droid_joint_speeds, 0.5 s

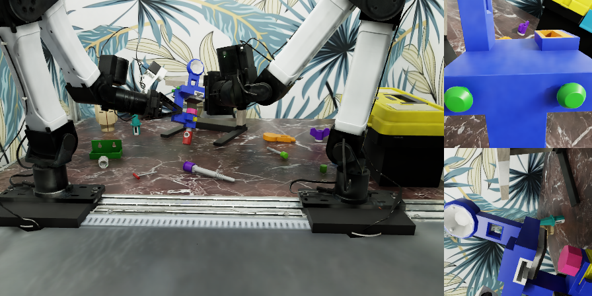R joints 67 82 29 42 39 101, 250 2 190, 88 45 -16, -18 0 -98, 39. L joints -19 78 20 37 43 -4, 273 88 138, 41 -87 -28, -81 -49 33, 26. Camera -658 -73 354, 95 4 -32, 4 -100 0

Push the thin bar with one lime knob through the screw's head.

[0.00, -0.29, 0.01, -0.59, -0.01, -0.44, 0.59, 0.00, 0.00, 0.00, 0.00, 0.01, 0.00, 1.00]
